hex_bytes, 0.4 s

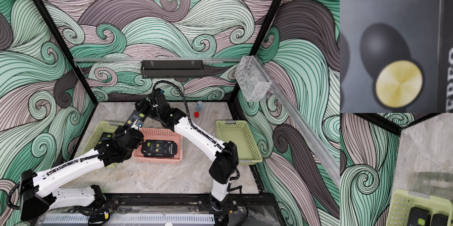R -148 547 509, -66 41 63, 62 77 14, 65. L -216 636 419, -16 45 88, 77 61 -17, 93. Camera 883, 0 76 65, 100 1 0

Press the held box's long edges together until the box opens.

8008008008008008005F77FC7EA81D8AB805826010
